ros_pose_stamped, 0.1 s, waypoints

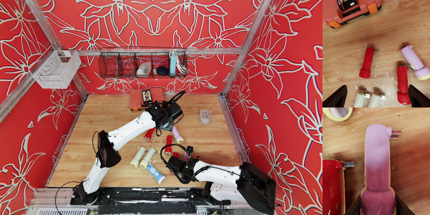R 157 -198 23, 49 -14 -86, -27 -96 0, 45. L 337 -48 188, 51 9 -86, -14 -97 -19, 91. Camera -127 -66 882, 64 1 -77, 0 -100 -1
right_pose: {position: {x: 0.1568, y: -0.1977, z: 0.0233}, orientation: {x: 0.956, y: -0.131, z: 0.261, w: 0.036}}
right_gripper: {position: 0.0451}
left_pose: {position: {x: 0.3366, y: -0.0483, z: 0.1883}, orientation: {x: -0.959, y: 0.094, z: -0.256, w: 0.075}}
left_gripper: {position: 0.0908}

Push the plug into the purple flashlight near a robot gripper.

right_pose: {position: {x: 0.1547, y: -0.1999, z: 0.0220}, orientation: {x: 0.957, y: -0.128, z: 0.256, w: 0.039}}
right_gripper: {position: 0.0278}
left_pose: {position: {x: 0.3357, y: -0.0484, z: 0.1892}, orientation: {x: -0.959, y: 0.093, z: -0.257, w: 0.072}}
left_gripper: {position: 0.0910}
